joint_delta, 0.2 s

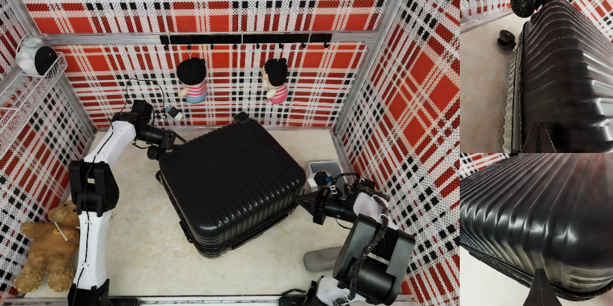R joints -29 85 49 -55 -70 -80, 280 -278 167, 46 82 -35, 82 -54 -20, 0. L joints -7 139 130 -60 59 27, 508 96 176, 8 -87 -49, -75 -38 55, 0. Camera -122 -67 885, 64 0 -77, -1 -100 -1

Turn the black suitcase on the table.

R519494492581476533500 L481508511429523508500
